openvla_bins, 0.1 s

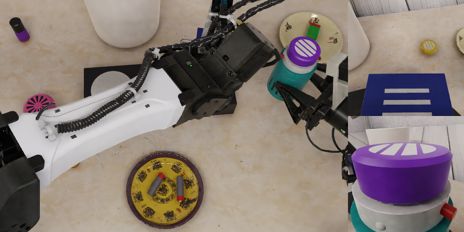R 219 -73 680, -71 -63 30, 70 -62 36, 66. L 69 -116 676, 8 -46 89, 99 14 -2, 64. Camera 745, 2 -42 -91

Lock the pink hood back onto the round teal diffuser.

128 128 128 127 128 128 66 128 129 130 127 128 128 63
